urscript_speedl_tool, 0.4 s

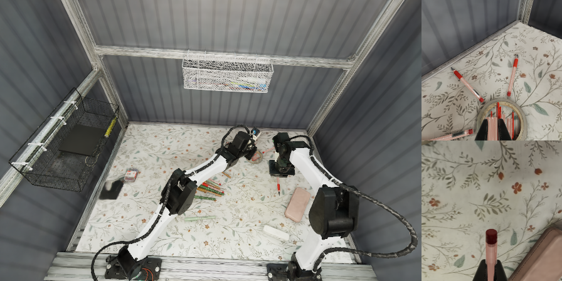R 331 771 432, 13 98 12, 99 -12 -12, 8. L 230 745 587, 63 44 63, 69 4 -72, 12. Camera 871, 2 77 63, 100 -2 0

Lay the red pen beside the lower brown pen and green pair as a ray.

speedl(in_tool([0.000, 0.000, 0.000, 0.00, 0.00, 0.00]), a=5) # right
rq_move(255) # right
speedl(in_tool([-0.136, 0.009, 0.072, -0.01, -0.11, 0.00]), a=5) # left
rq_move(255) # left
